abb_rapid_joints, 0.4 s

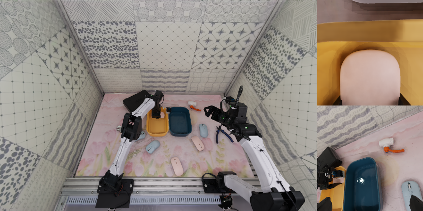R joints 2 62 61 -33 -11 27, 340 -257 273, 81 22 -55, -8 -88 -47, 93. L joints -26 146 133 -64 2 66, 490 65 29, 19 -14 -97, -98 1 -19, 56. Camera -109 63 883, 63 -1 -78, 0 -100 1
T_ROB_R: MoveAbsJ [2.1,61.5,61.5,-33.2,-11.3,26.8], vmax, fine, tool0;
T_ROB_R: g_MoveTo 93.0;
T_ROB_L: MoveAbsJ [-25.6,146.3,133.3,-63.7,1.6,65.6], vmax, fine, tool0;
T_ROB_L: g_MoveTo 55.9;

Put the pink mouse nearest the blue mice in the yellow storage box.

T_ROB_L: MoveAbsJ [-25.6,146.2,133.1,-63.5,1.6,65.1], vmax, fine, tool0;
T_ROB_L: g_MoveTo 51.4;
